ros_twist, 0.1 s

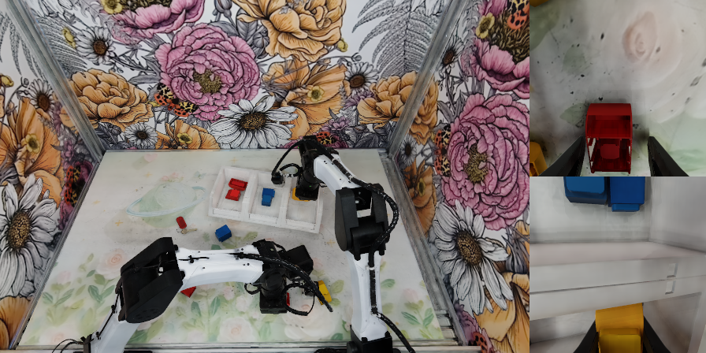R 492 -200 59, 26 10 -96, 95 -18 24, 31. L 156 -100 19, 0 -11 -99, -100 2 0, 57. Camera -146 -68 885, 65 0 -76, -1 -100 0

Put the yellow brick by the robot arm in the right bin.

right_twist: {linear: {x: 0.003, y: 0.002, z: 0.000}, angular: {x: 0.00, y: 0.00, z: 0.00}}
right_gripper: {position: 0.000}
left_twist: {linear: {x: -0.005, y: -0.002, z: 0.000}, angular: {x: 0.00, y: 0.00, z: 0.00}}
left_gripper: {position: 0.058}
